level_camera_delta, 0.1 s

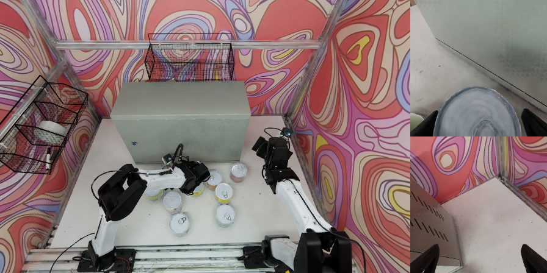R 270 677 502, 22 44 87, 89 28 -37, 93. L -166 830 461, -53 55 65, 78 2 62, 93. Camera 880, -1 78 63, 100 1 0

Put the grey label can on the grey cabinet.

R500500500 L501500499500500500465
